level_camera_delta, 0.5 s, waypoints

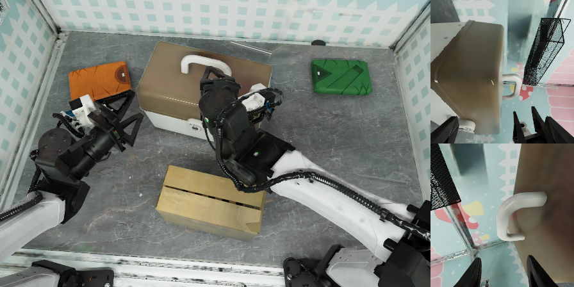R -6 535 372, -21 29 93, -6 95 -30, 43. L -180 593 339, 59 6 81, 1 -100 6, 90. Camera 807, 1 92 39, 100 -1 0

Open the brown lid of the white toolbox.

R504498501502505502501 L500493503503498499501
